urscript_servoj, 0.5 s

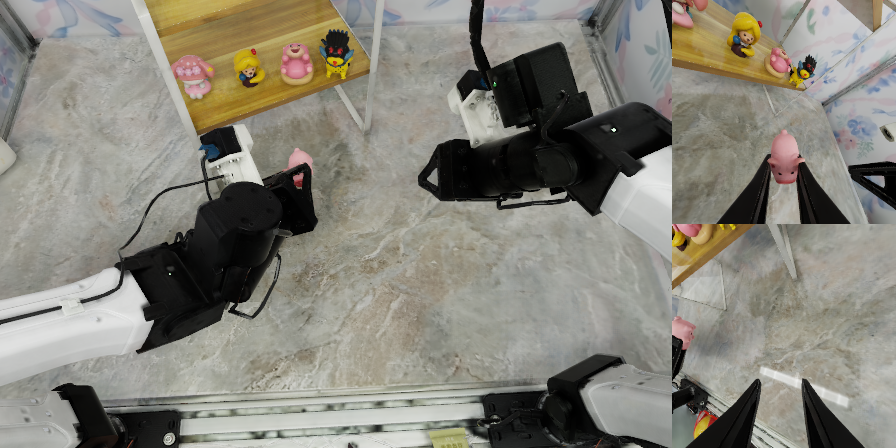R joints 21 72 61 -47 -13 21, 280 -153 172, 39 40 -83, 16 -91 -37, 41. L joints -56 77 38 16 -32 -51, 293 34 178, 87 -36 -34, -10 -80 59, 28. Camera -41 -4 701, 45 -2 -89, -5 -100 0
servoj([0.3746, 1.2510, 1.0583, -0.8141, -0.2297, 0.3635]) # right
rq_move(140) # right
servoj([-0.9692, 1.3421, 0.6640, 0.2870, -0.5555, -0.8815]) # left
rq_move(178) # left

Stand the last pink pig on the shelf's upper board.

servoj([0.2674, 1.0303, 0.8879, -0.7089, -0.1869, 0.1088]) # right
servoj([-0.9528, 1.2588, 0.9316, -0.1532, -0.7098, -0.7042]) # left
rq_move(187) # left
